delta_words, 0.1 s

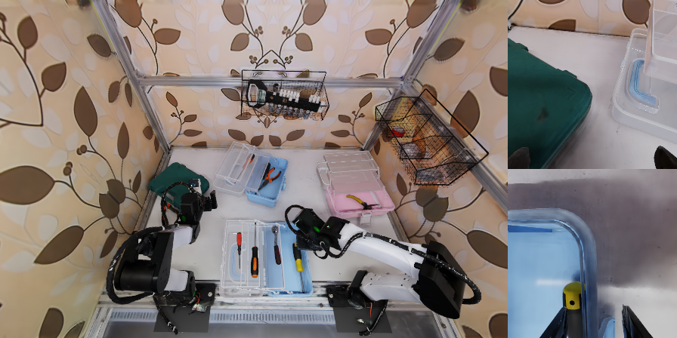R 195 822 302, -11 96 25, 99 12 -2, 40. L -227 786 506, 2 41 91, 100 -9 2, 93. Camera 882, 0 77 64, 100 0 0

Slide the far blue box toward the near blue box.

R right 3 up 30 near 7 tipaway 0 L right 0 tipaway 0
